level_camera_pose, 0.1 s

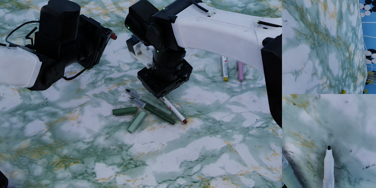R 50 678 396, -2 100 3, 78 0 62, 23. L -78 614 511, 46 51 72, 34 -86 39, 12. Camera 707, 0 87 50, 100 0 0
R513669349498600503578500562023 L480654378546551572534414539012

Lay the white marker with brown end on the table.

R514673348500600500579500561024 L480654378546551572534414539000
